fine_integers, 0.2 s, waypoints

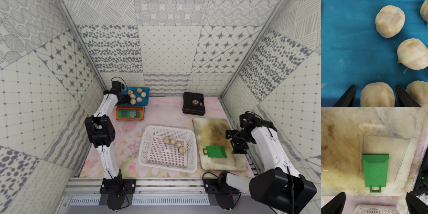R 189 -371 144, 0 0 -100, -100 1 0, 90. L 549 344 147, 54 2 -84, 3 -100 0, 61. Camera -46 60 799, 63 0 -77, 0 -100 0
18936,-37087,14449,22040,-22351,-47,8979,54916,34382,14662,-30058,-480,-8877,6131

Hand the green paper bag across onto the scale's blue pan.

19475,-37332,13914,22131,-22425,321,9048,54485,34309,14915,-30128,-478,-8632,6212
